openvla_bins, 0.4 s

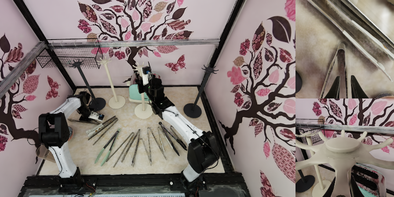R -36 -122 755, -42 -68 59, 91 -34 26, 19. L -403 159 956, 2 64 77, -16 76 -63, 19. Camera 883, -2 -64 -77

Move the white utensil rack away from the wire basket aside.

128 137 139 128 128 128 0 128 128 128 128 128 128 52
